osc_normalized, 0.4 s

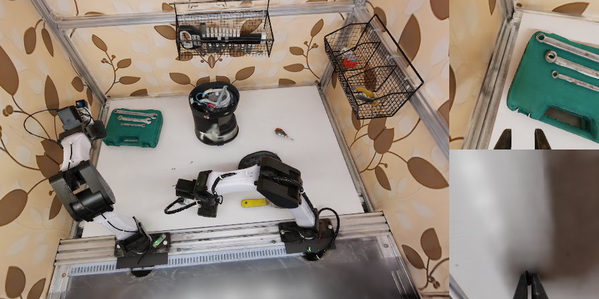R 110 50 14, 0 0 -100, 98 -22 0, 4. L 424 474 173, 69 13 -71, 18 -98 -1, 19. Camera -190 -1 956, 52 -2 -86, -8 -100 -2

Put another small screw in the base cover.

[0.012, -0.012, 0.175, 0.000, 0.000, 0.000, 1.00, 0.000, 0.000, 0.000, 0.000, 0.000, 0.000, 0.60]
